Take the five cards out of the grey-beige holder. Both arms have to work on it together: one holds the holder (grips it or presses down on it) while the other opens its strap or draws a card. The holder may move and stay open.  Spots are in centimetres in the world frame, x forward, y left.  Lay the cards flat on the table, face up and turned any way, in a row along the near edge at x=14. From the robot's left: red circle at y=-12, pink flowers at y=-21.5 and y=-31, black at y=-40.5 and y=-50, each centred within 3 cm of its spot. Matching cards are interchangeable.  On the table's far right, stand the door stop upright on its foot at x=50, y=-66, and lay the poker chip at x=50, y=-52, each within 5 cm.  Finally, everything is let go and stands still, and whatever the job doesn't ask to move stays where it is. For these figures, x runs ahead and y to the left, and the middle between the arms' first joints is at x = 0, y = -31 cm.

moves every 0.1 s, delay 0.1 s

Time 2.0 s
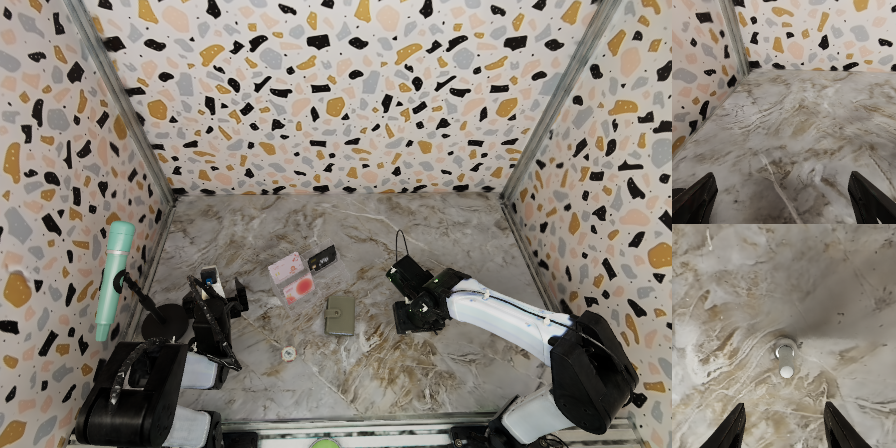C550 R545707346499598520600499510056 L424698369472526593596506527092

R500497499
hold
hold
hold
hold
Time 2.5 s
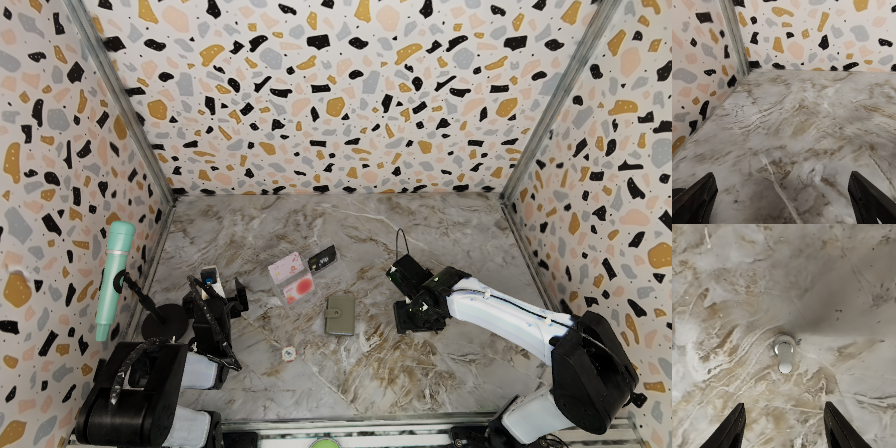C550 R546706346500598519600499509055 L424698369472526593596506527092

hold
R499503507
R499507514
R499512518500500500494
R499516519500499501494
R500515516501499501488
R499514514502499501489
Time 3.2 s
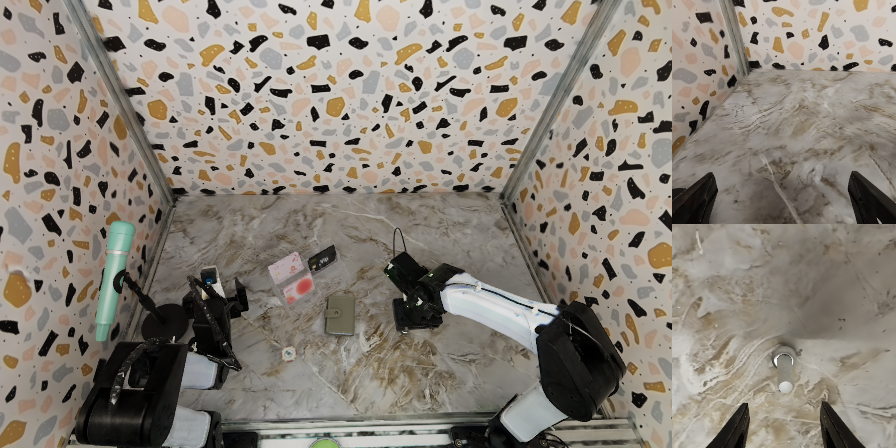C550 R545710349501599517600498508048 L424698369472526593596506527092

R499513511502499501489
R500513508501499501494
R502513506500499500494
R503513503
R504512501
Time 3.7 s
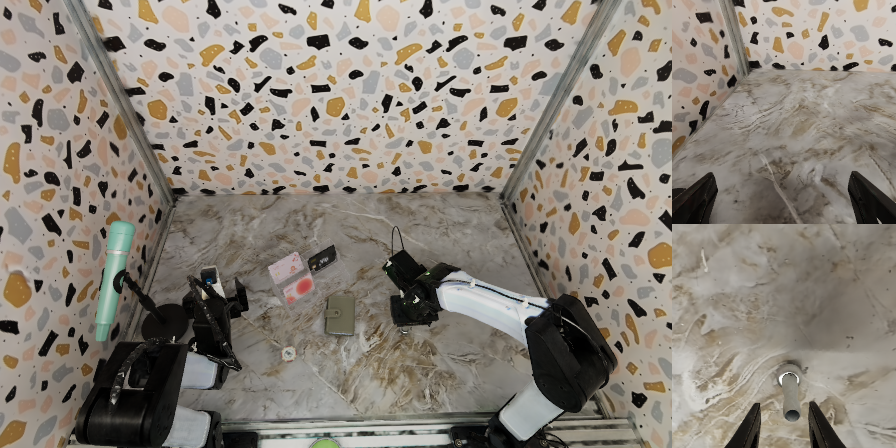C550 R544712352499598519600500509033 L424698369472526593596506527092

R504511500
R505509500499499499494
R505509499499499499494
R505509499499499499488
R505509499499500499488
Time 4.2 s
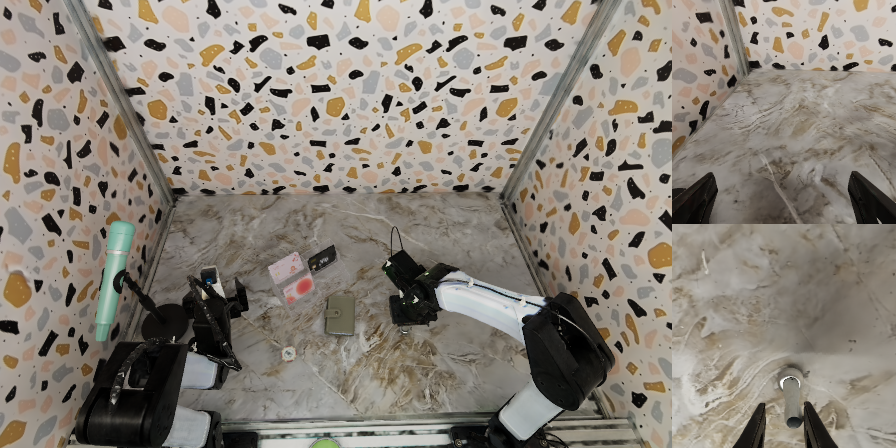C550 R544713353498598519600500509024 L424698369472526593596506527092

R504507499499500499488
R502504500500500500491
R501502500500500500492
R501502500500500500492
R501502500500500500495
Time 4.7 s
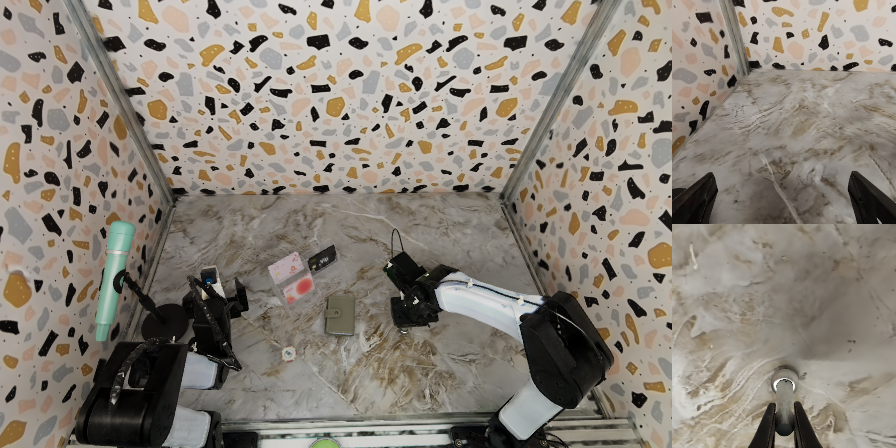C550 R545714352499598518600499509013 L424698369472526593596506527092

R501502500500500500504
hold
R501502499
R501502499
hold
R501502499
R501502499
R501502499
R501502499
R501502499
R501502499
hold
R501502499
R501502499
R501494499
R501486499
R502471501
R504456502
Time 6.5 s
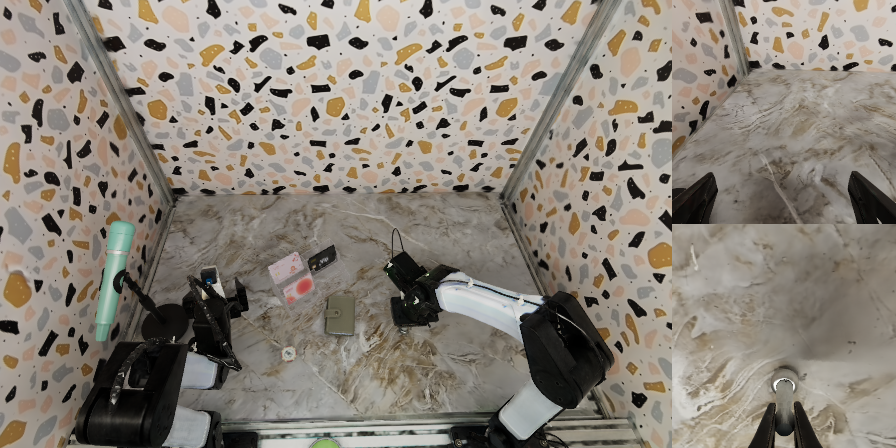C550 R545714352499598518600499510013 L424698369472526593596506527092

R513439516
R522430526502501501500
R538442538
R548460542499500499500
R553482544497499498500
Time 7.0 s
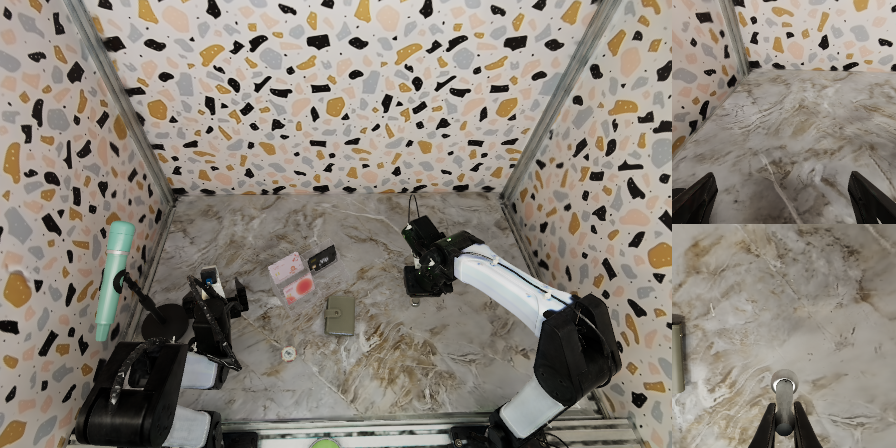C550 R553695365498598522600501504013 L424698369472526593596506527092

R551496546495497498500
R548501548497496499500
R546499552499495500500
R545501553501496500500
R544503554501496500500
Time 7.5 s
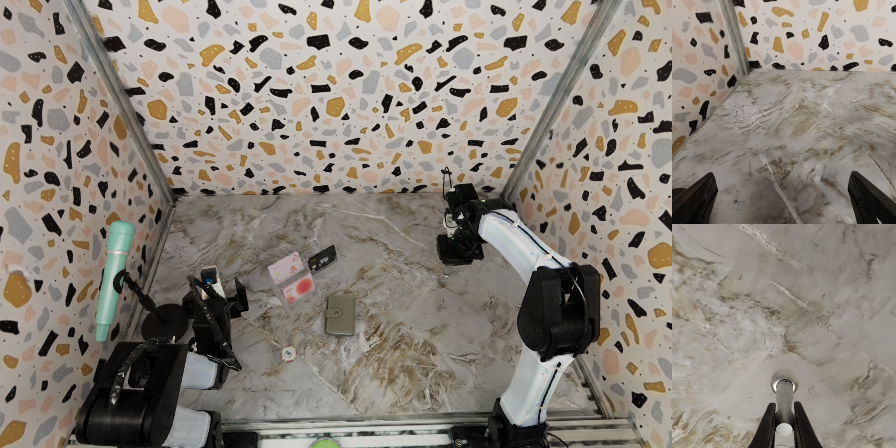C550 R576697387501598518600499500013 L424698369472526593596506527092

R539509548500496501500
R534512543500496501500
R524515531499496501500
R516515523500496501500
R508514514500497501500
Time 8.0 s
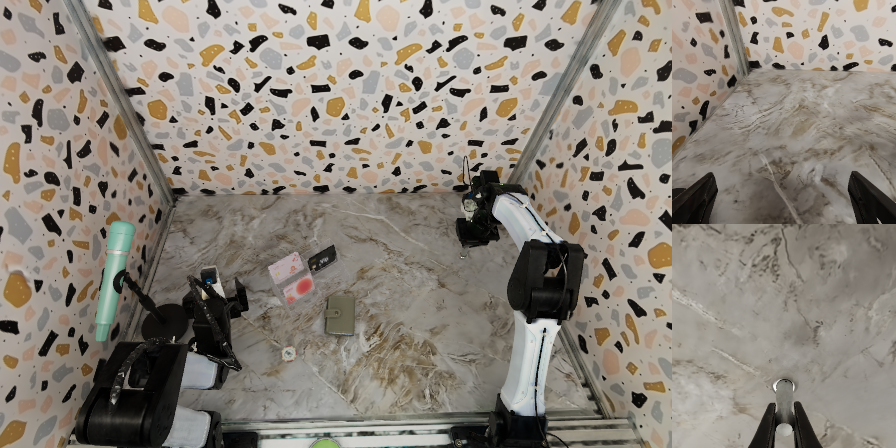C550 R593706406502598517600498500013 L424698369472526593596506527092

R503512511501497501500
R500508510502498501500
R499507509503499501500
R498506507
R498507504
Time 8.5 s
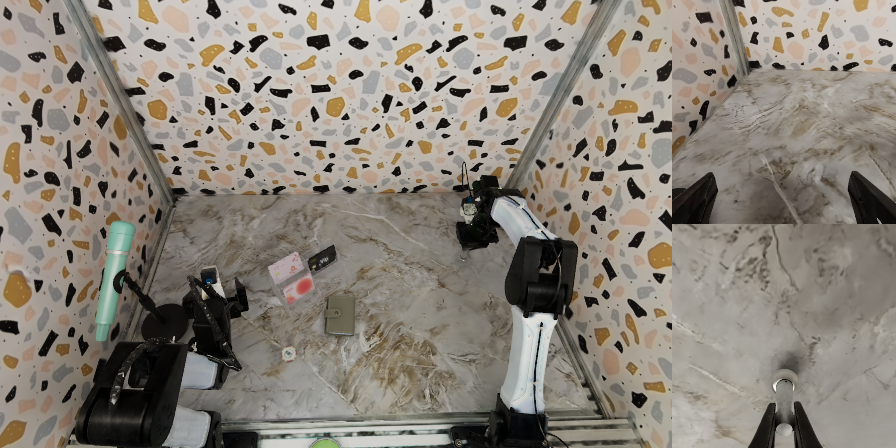C550 R595712408501599517600498502013 L424698369472526593596506527092

R498505503
R498505503
R498502503
R497501502
R497500501
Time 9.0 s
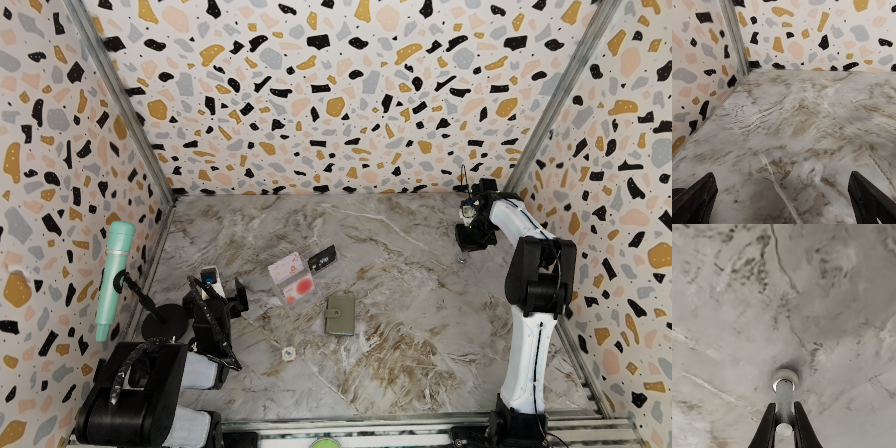C550 R596715409501598518600498502013 L424698369472526593596506527092

R497499501
R497499501500499502532
R497499501500499502532
R498499501500500501519
hold
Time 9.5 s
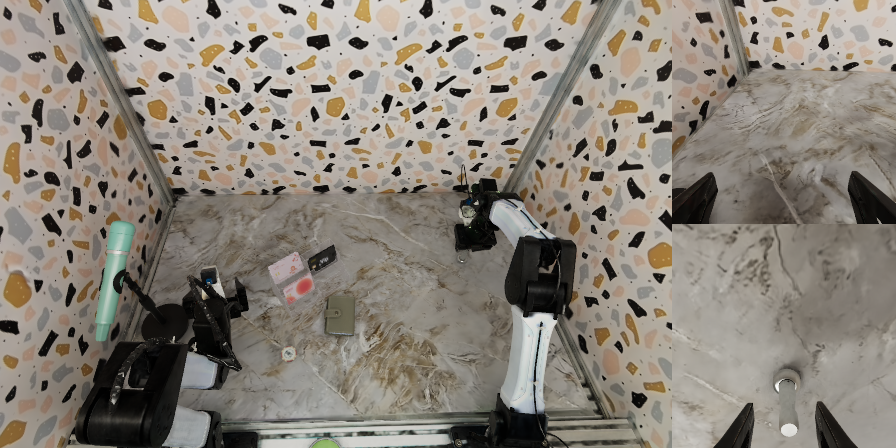C550 R595715409500598518600499503043 L424698369472526593596506527092

hold
hold
hold
R499498501
R499498500
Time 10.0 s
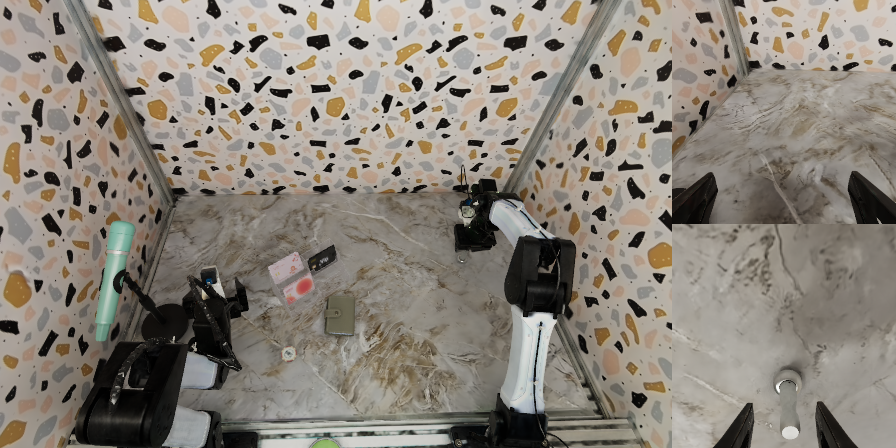C550 R595715409500598518600499503044 L424698369472526593596506527092

R500498500
hold
hold
hold
hold
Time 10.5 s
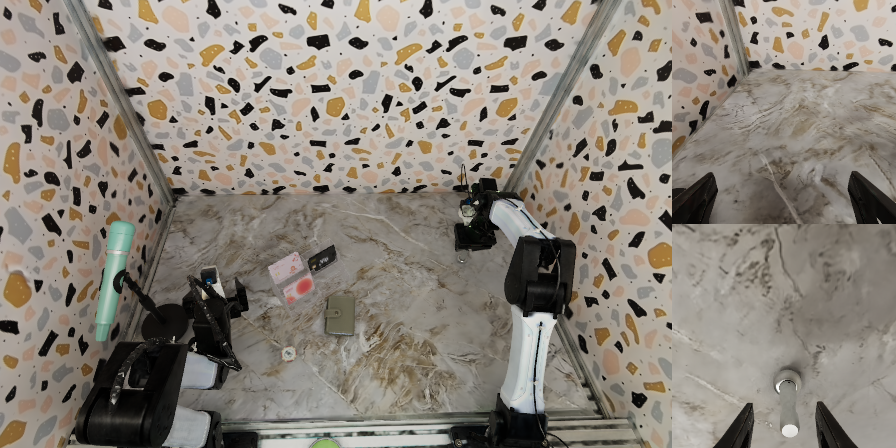C550 R595715409500598518600499503044 L424698369472526593596506527092

hold
R499493492
R499486484
R493476468
R486462457
R469456452503493499500
R452459452504485499500
R437474452502479499506
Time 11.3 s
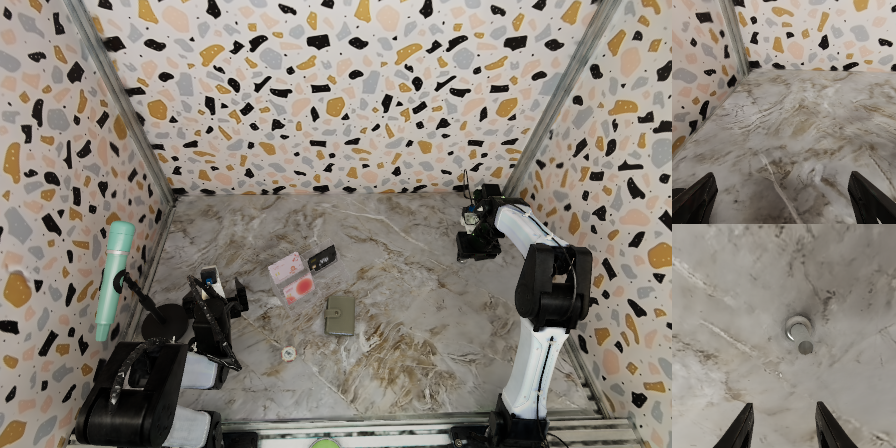C550 R590707395499599515600500505044 L424698369472526593596506527092

R432486452500477498505
R431493456499477498500
R432494459500477498500
R432494461500478498500
R433494461500478498500
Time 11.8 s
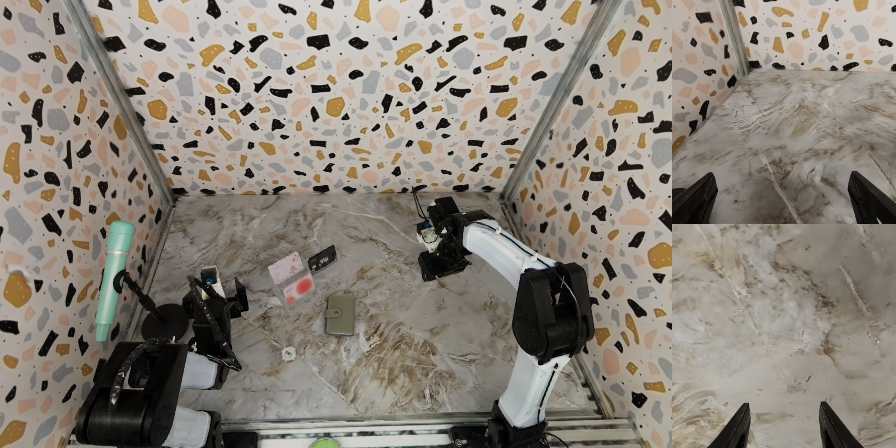C550 R561704377496599512593499536049 L424698369472526593596506527092

R433496462500479498505
R434497461499480498505
R434498463499480499500
R433499466499481499500
R431503469499481498500
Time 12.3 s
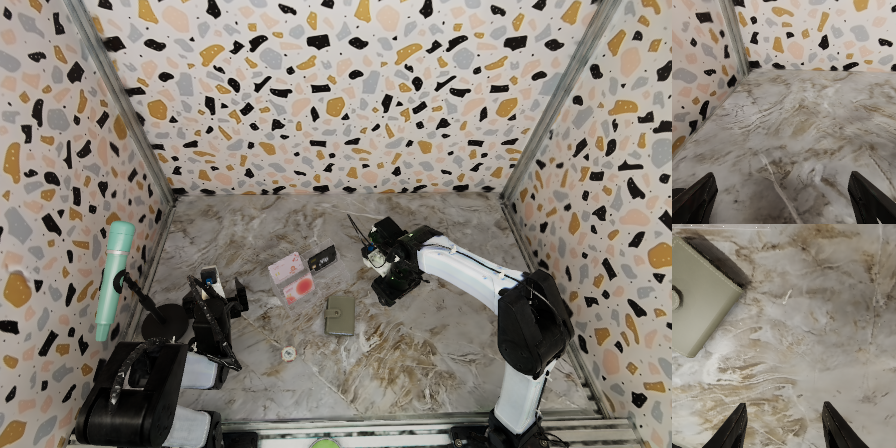C550 R531703362494599509577499564053 L424698369472526593596506527092

R431507468498481497500
R432508467498480497505
R434508467498480497505
R435509467498480497500
R435511466498479497500
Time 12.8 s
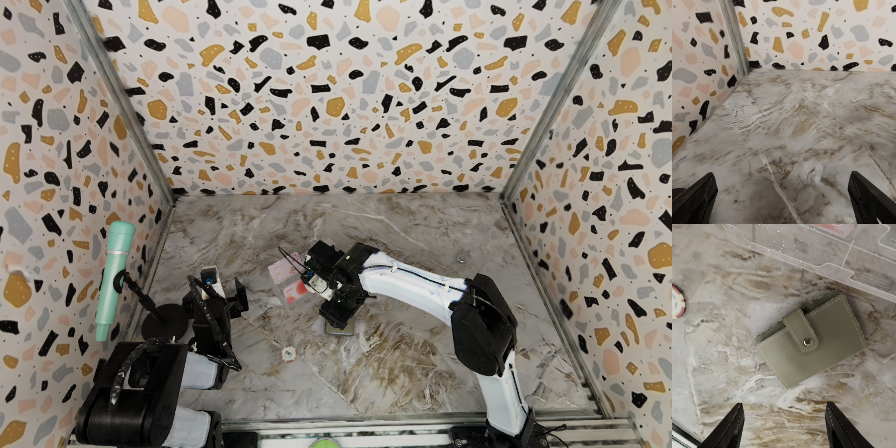C550 R500706350493600506555499583058 L424698369472526593596506527092

R443513468498483497500
R451515469497488497500
R466516475497494496500
R474517480498497496500
R487519485498500496500
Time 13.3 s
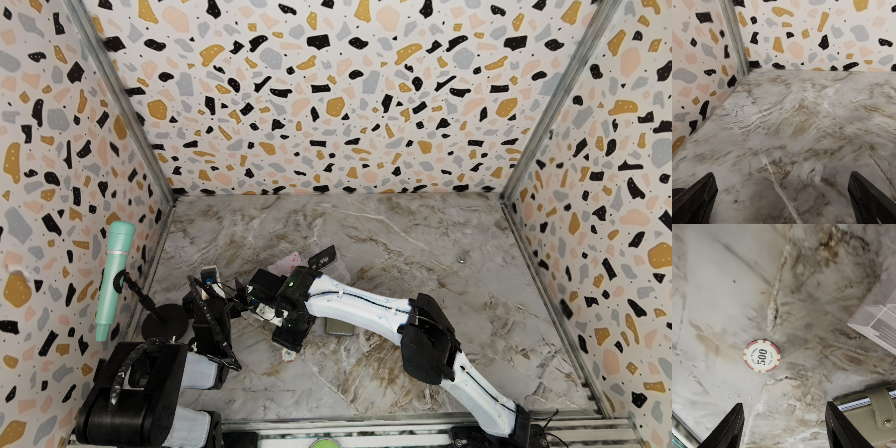C550 R475711339491600504538499592058 L424698369472526593596506527092

R494520490499501497500
R500514494
R501509496
R503508498
R503508498
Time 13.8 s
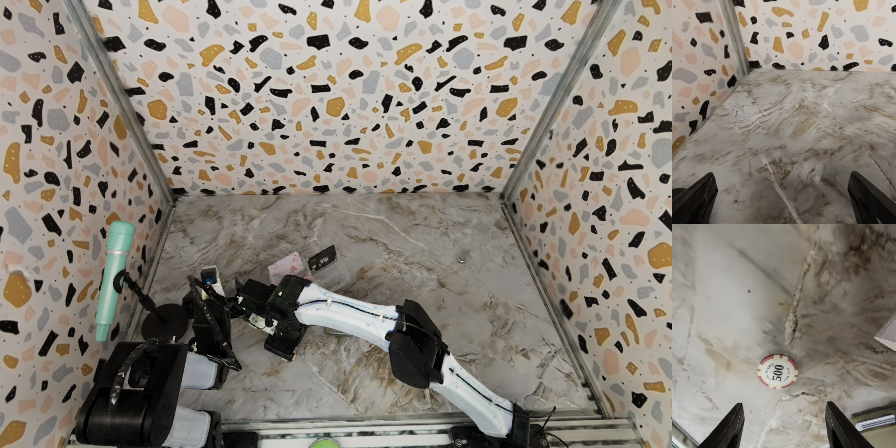C550 R472715336493600503539500592058 L424698369472526593596506527092

R503508498
R502507498
R501505499
R500503499
R500502499
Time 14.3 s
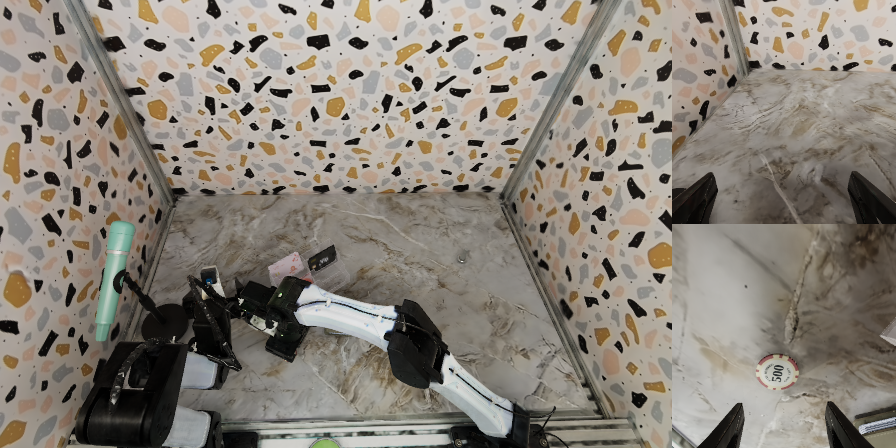C550 R473716336494600502539500592058 L424698369472526593596506527092

R500502499
hold
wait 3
R497506500
R494512499
R493517499
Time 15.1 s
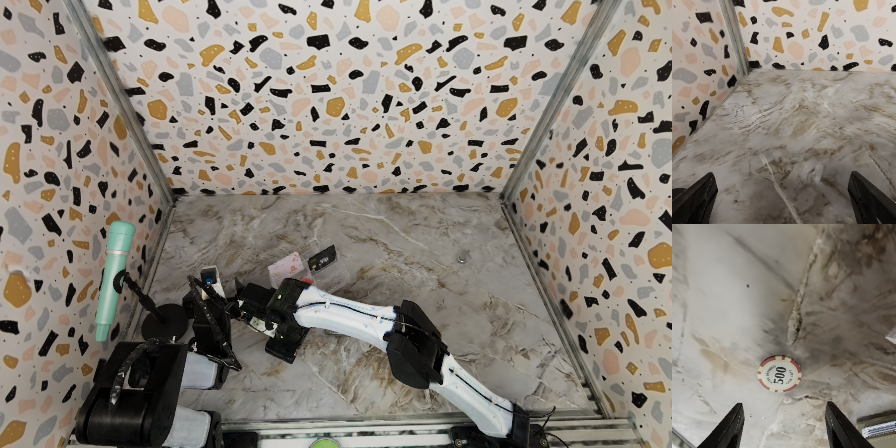C550 R473718335495600502539500592058 L424698369472526593596506527092

R493517499
R494513500500500501496
R495511501
R498511500
R499511500
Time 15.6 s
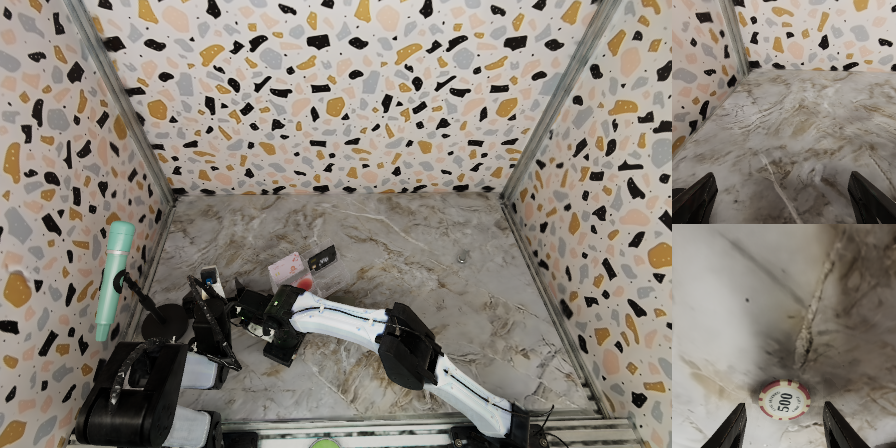C550 R470723335495600502539500592054 L424698369472526593596506527092

R500509500
R500508500
R501506499
R501505499
R501503499
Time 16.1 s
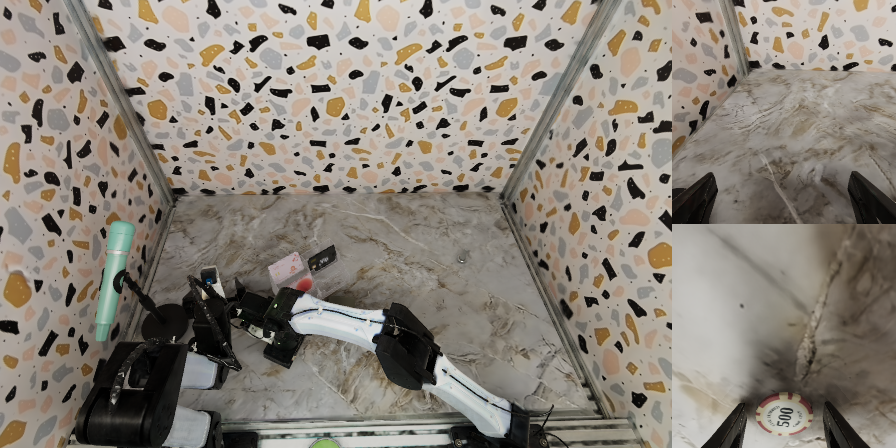C550 R470725335494600502539500592054 L424698369472526593596506527092

R501503499
R501503499500500500495
R501503499500500500495
R501503500500500500491
R502503500500500499491
R502503500500500499491
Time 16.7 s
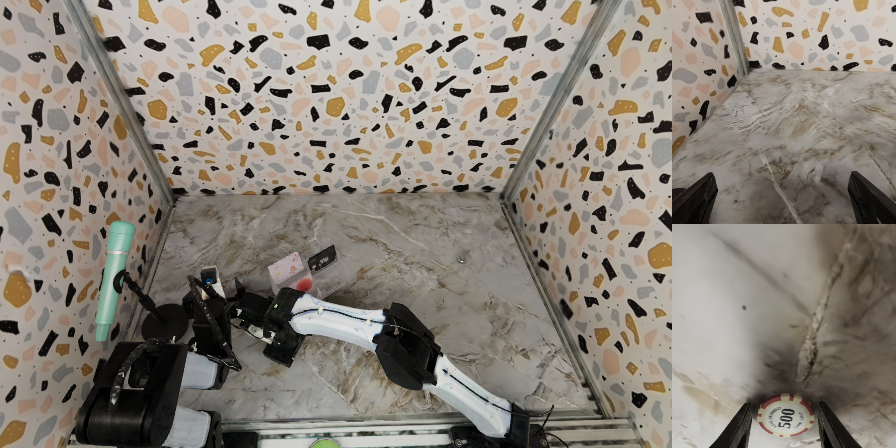C550 R470725335494600502539500592045 L424698369472526593596506527092

R503503499500500499491
R503503499500500499491
R503503499500500498491
R503503499500500498495
R503503499500500498495
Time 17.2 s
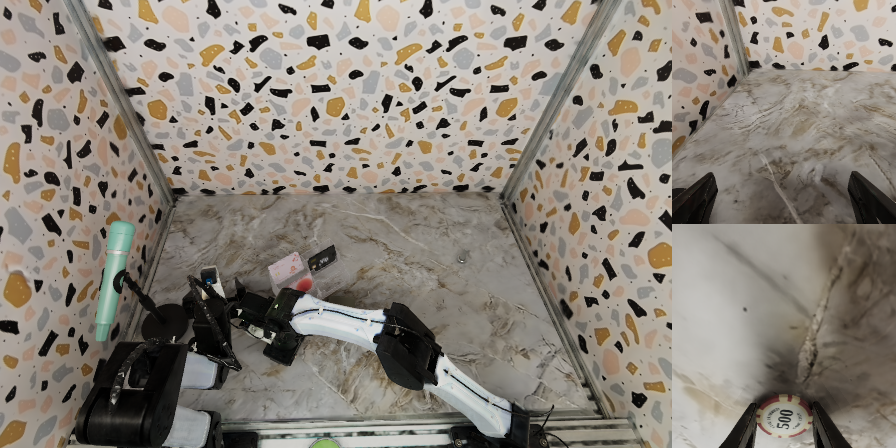C550 R470725335493600503539500592039 L424698369472526593596506527092

R503503499500500498495
R503503499499500498506
R503502499
R502502500
R501502500
R501502500
R501502500
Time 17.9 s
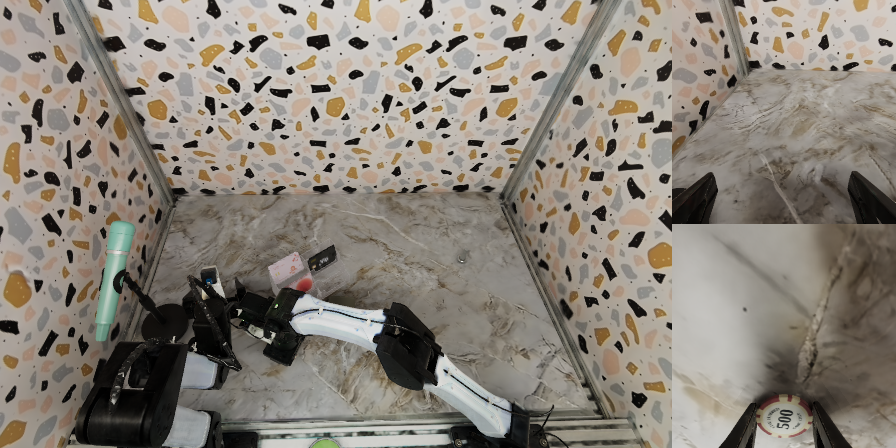C550 R470725335493600502539500592039 L424698369472526593596506527092

R501502500
R501502500
R501502500
R501502500
R501502500
R501502500
R501494500
R501487500
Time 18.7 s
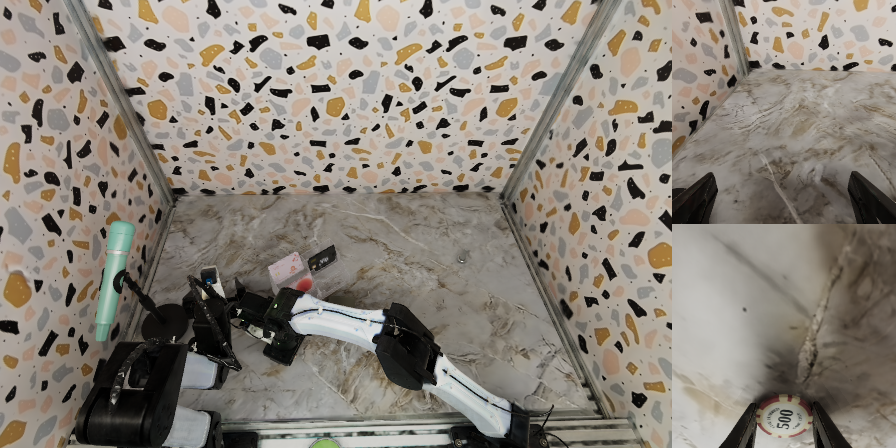C550 R470725335494600502539500592039 L424698369472526593596506527092

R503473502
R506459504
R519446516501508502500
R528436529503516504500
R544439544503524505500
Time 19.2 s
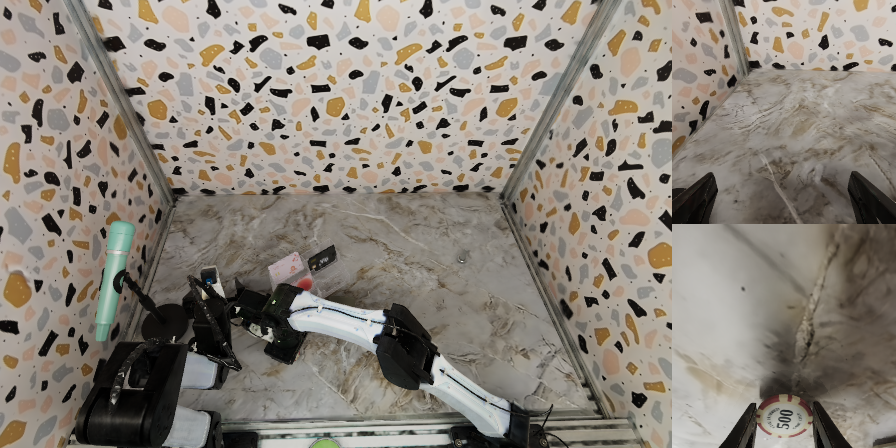C550 R473723335500600500541500591039 L424698369472526593596506527092

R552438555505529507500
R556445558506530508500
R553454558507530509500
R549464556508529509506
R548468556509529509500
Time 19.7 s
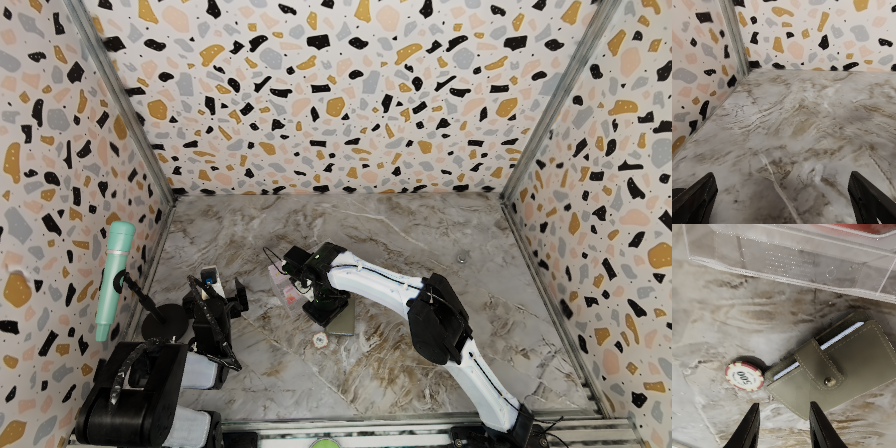C550 R498714354504600498571499571034 L424698369472526593596506527092

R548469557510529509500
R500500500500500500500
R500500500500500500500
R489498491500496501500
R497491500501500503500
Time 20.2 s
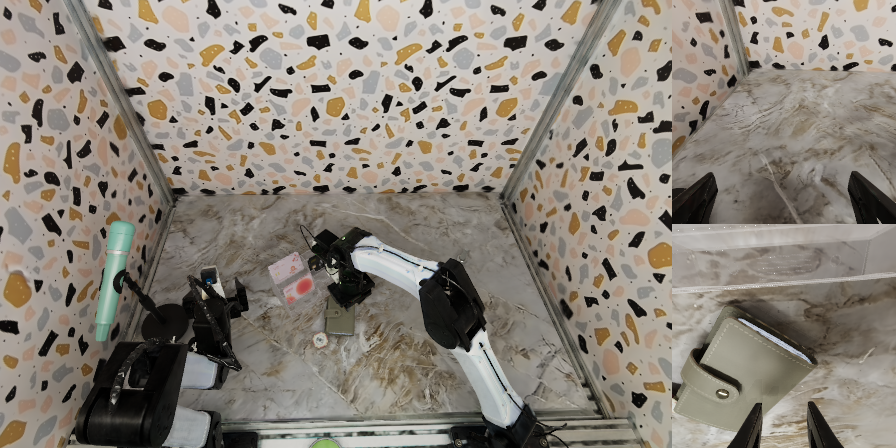C550 R510718362508600496583496556031 L424698369472526593596506527092

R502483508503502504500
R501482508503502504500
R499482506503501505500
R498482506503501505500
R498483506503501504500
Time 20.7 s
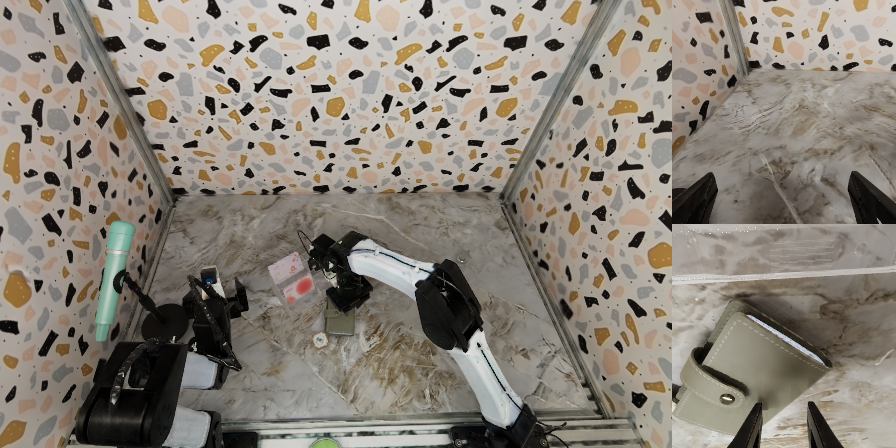C550 R510719362509599494583496556031 L424698369472526593596506527092

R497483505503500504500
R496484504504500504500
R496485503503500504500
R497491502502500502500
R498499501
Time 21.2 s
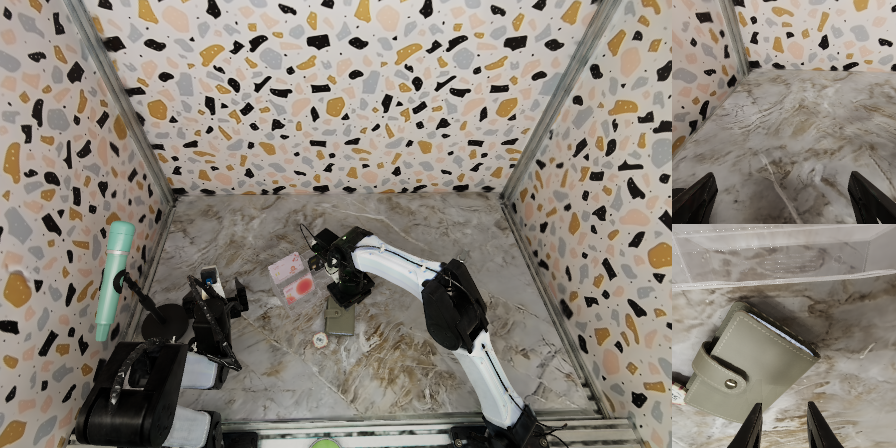C550 R510715363506600497583497555031 L424698369472526593596506527092

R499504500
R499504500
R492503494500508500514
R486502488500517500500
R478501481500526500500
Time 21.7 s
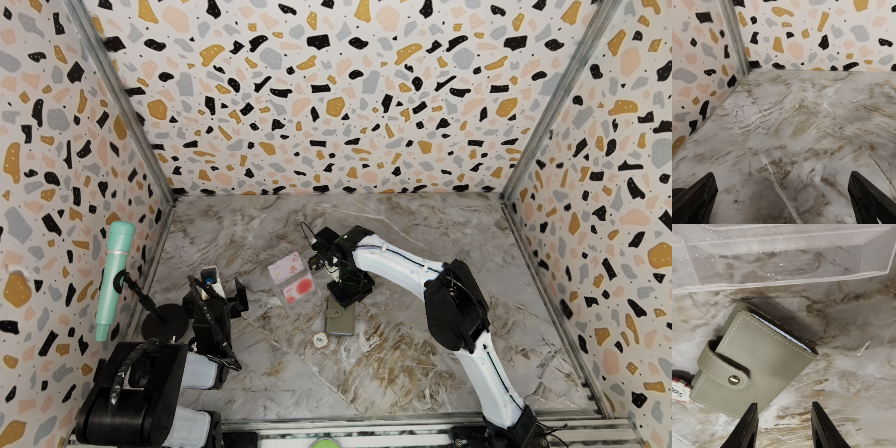C550 R510714363505600498585497552041 L424698369472526593596506527092

R472500475500532501496
R470502471500536501504
R473504470499539500500
R474505473499541500508
R474506474500542500505
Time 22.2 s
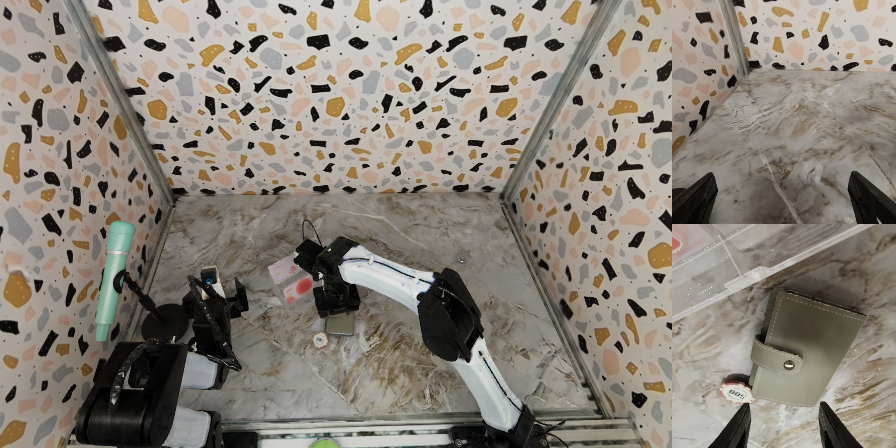C550 R499713354502600498598499519049 L424698369472526593596506527092

R476510476500541499508
R477515476499540498506
R482520481499535498506
R487525486499531498500
R494522492499522497500
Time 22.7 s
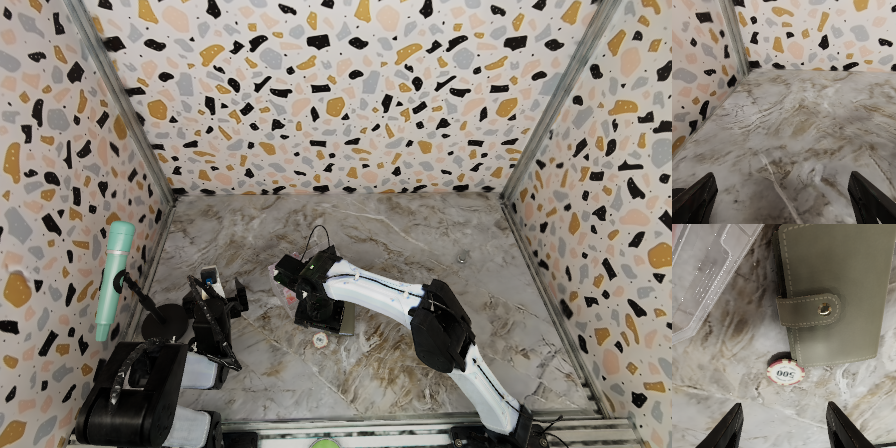C550 R490712345499600499597501475060 L424698369472526593596506527092

R498520496499514497500
R502519497499507496500
R502518497499504497500
R502517496499502496500
R503517496498501496500
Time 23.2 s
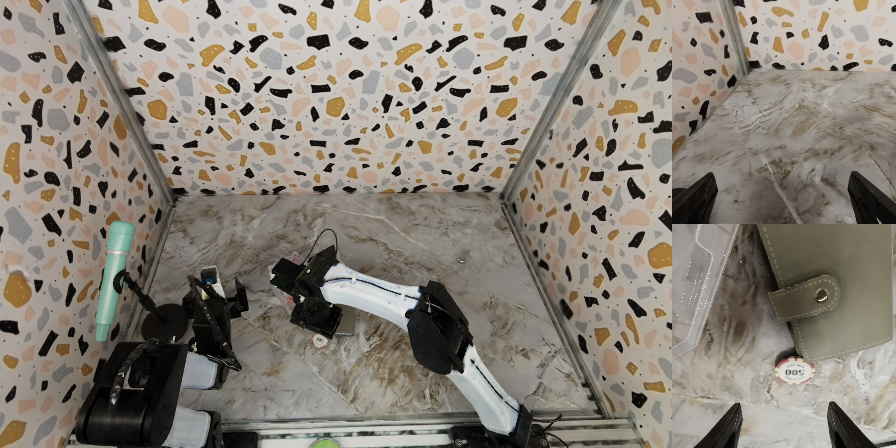C550 R488714345498600499592502461060 L424698369472526593596506527092

R503515496499500496500
R502510497
R502504498
hold
R501500502
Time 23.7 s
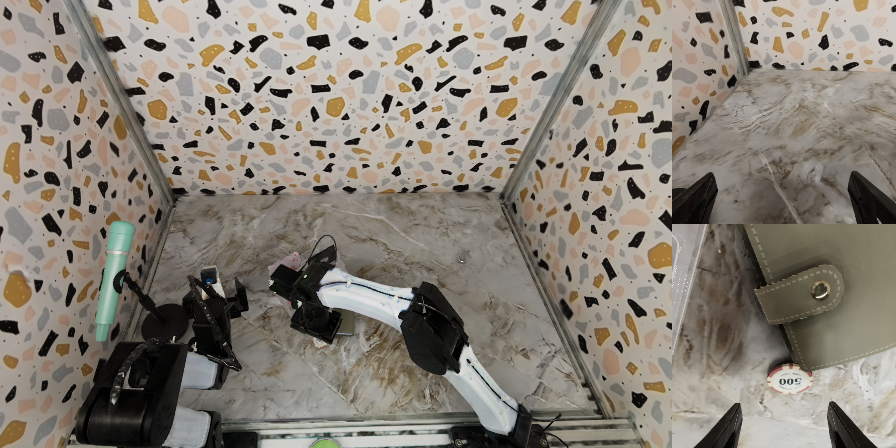C550 R488718343501600498592498461060 L424698369472526593596506527092

R501499502
R501499502
hold
hold
hold
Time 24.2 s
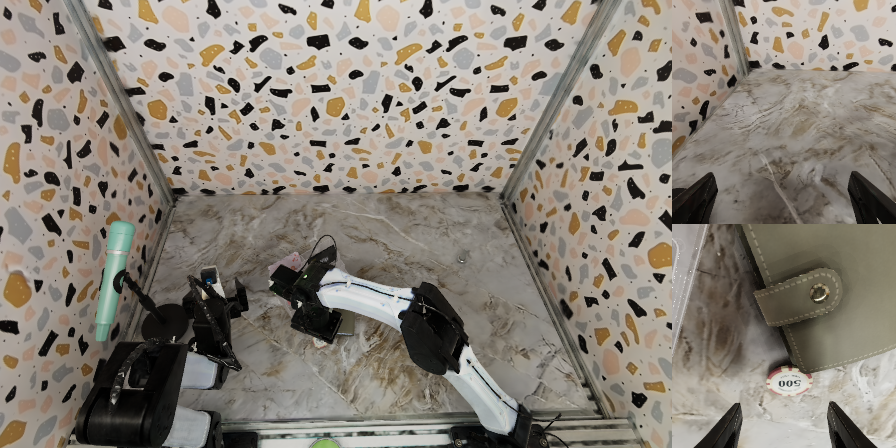C550 R489718343502600498592498461060 L424698369472526593596506527092

R502506500
R503513500
R503516499500500501495
R500514501500500502495
R497509502501500503494
R495506503
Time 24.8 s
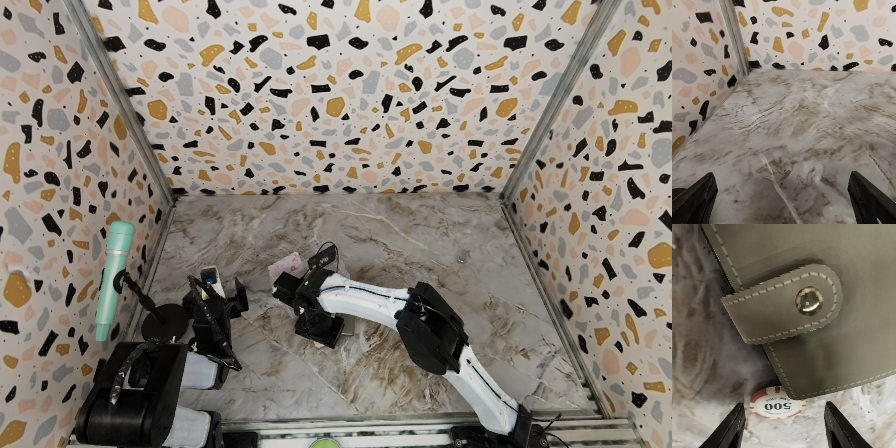C550 R491724342503600498592496461055 L424698369472526593596506527092

R497505502
R498505501
R498503501
R499502500
R499502500500500501495
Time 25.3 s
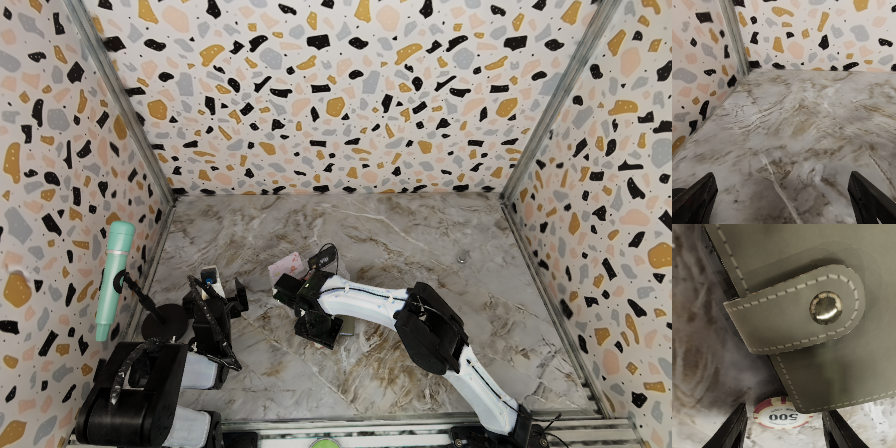C550 R490725343502600498592498461053 L424698369472526593596506527092

R499502500500500501495
R500502500499500500490
R501501499499500500490
R501501499499500500490
R501501499499500500490
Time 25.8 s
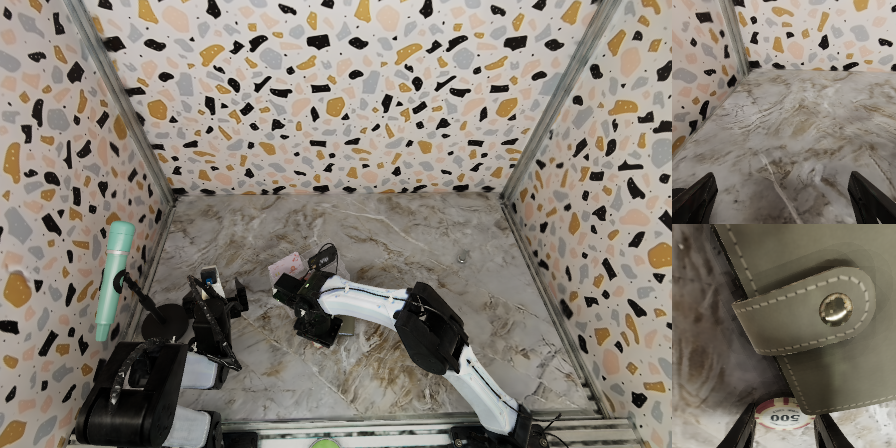C550 R489726343501600499592499461040 L424698369472526593596506527092

R501501499499500499490
R501501499499500499491
R501501499499500499495
R501501499499500499495
R501501499499500500495
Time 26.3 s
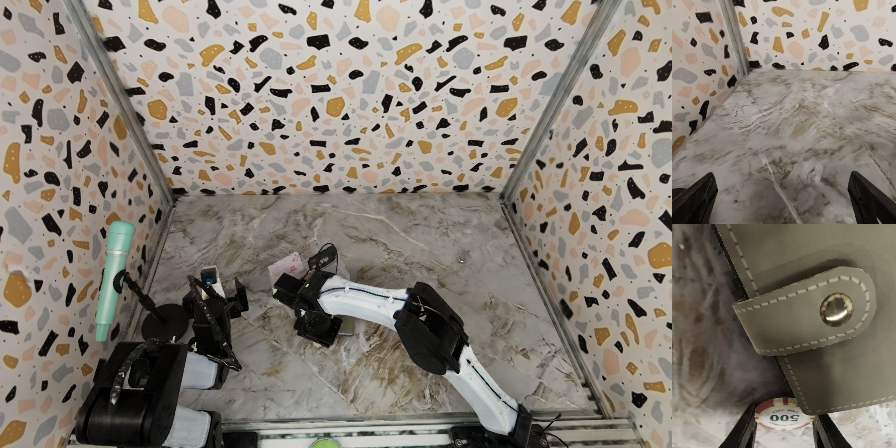C550 R489726343501600499592499461039 L424698369472526593596506527092

R501501499499500500505
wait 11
R500493498
R498485497
R498469496
R496454497
R506442514503496502500
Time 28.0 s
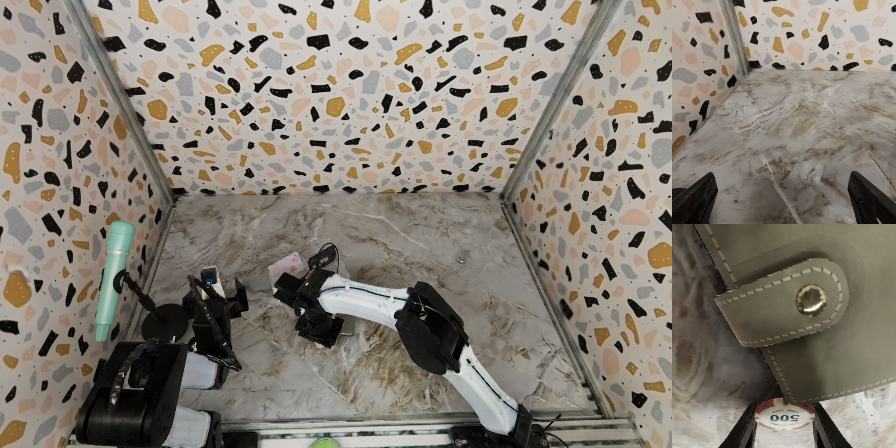C550 R491723342503600496592496461039 L424698369472526593596506527092

R521437528504492502500
R542446543505488501500
R554451555507485503500
R557458561510482504500
R557468560511479503500
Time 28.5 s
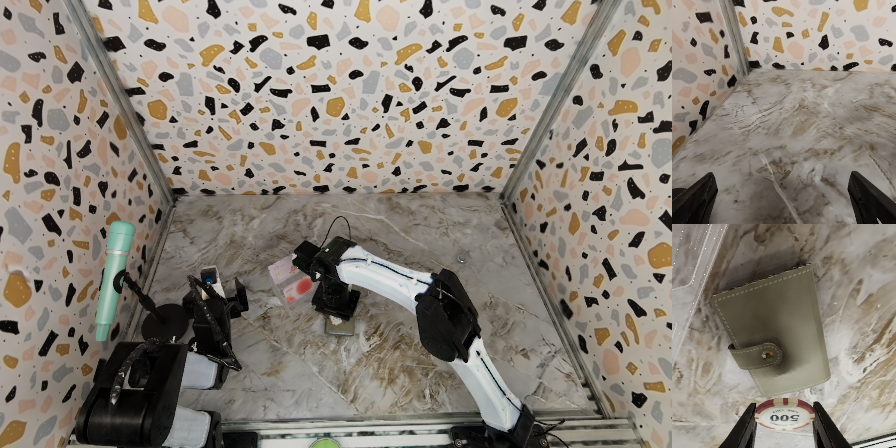C550 R504711355504600494595494468039 L424698369472526593596506527092

R553477560511477503500
R550482562512476504500
R550483565513475504500
R550483567514475504500
R550486568515475503500
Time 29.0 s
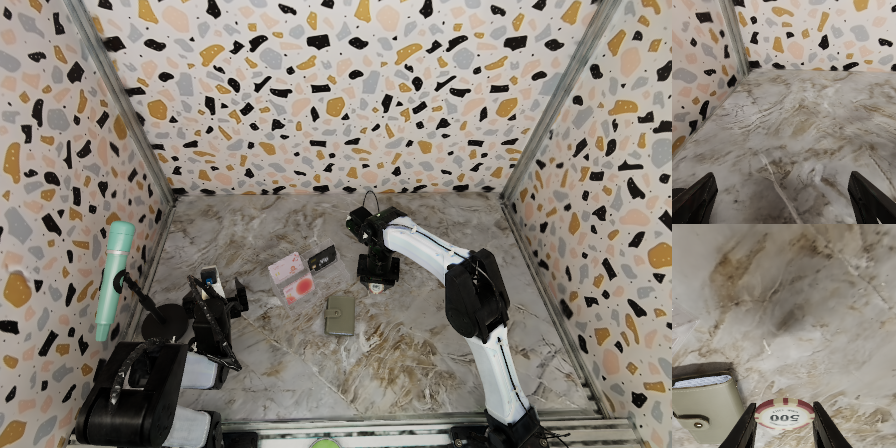C550 R529711376504600496599496488039 L424698369472526593596506527092

R549489570515475503500
R547495571513480502500
R546502570511485501500
R539506561510490501500
R532507550508492500500
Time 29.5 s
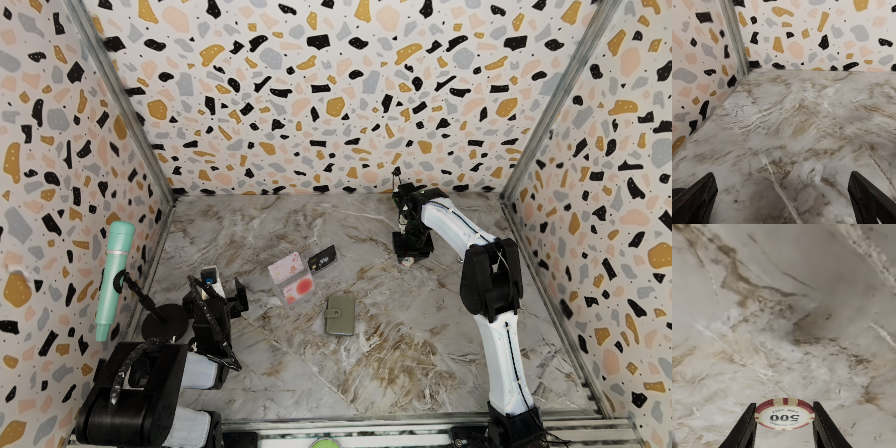C550 R553714399500600503600500506039 L424698369472526593596506527092

R520507538508493500500
R512507532508495501500
R505506523507496501500
R500505521508497501500
R498501521509498501500
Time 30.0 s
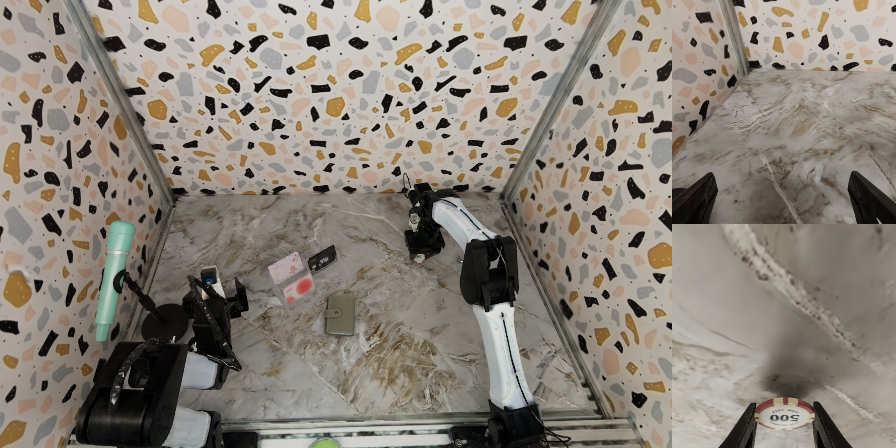C550 R562723406501600501599499511039 L424698369472526593596506527092

R498499520510499501500
R498500517508499501500
R498500515507500501500
R498495516508500501500
R498495516508500501500
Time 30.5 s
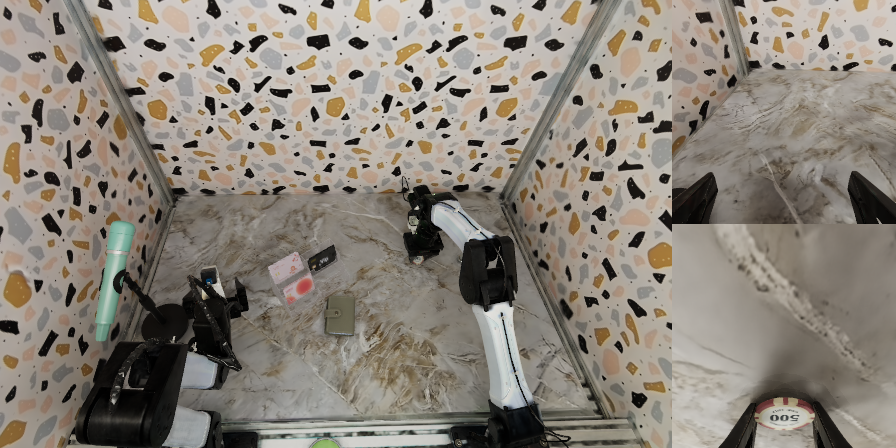C550 R562726408500600502599499512039 L424698369472526593596506527092

R498495516508500501514
R498495516508500500513
R498495516507500501508
R496495515507500501500
R496495515507500501500
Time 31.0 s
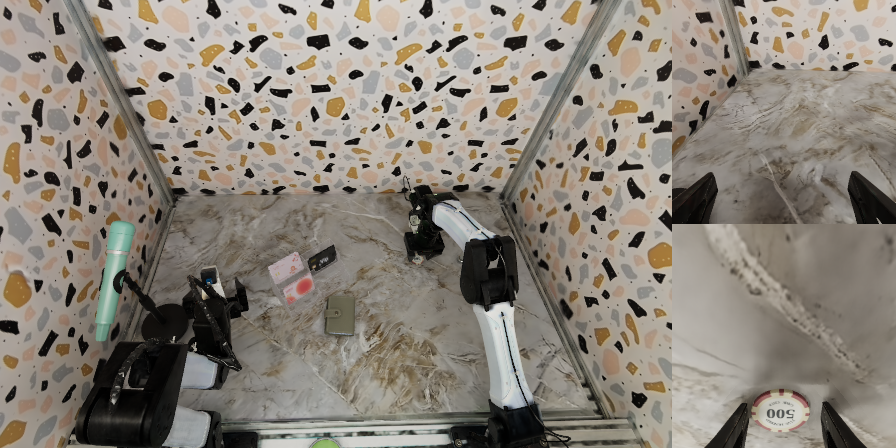C550 R563726408500600503599500512051 L424698369472526593596506527092

R495495514507500500500
R497495511506500500500
R499496505
R500497501
R500497499
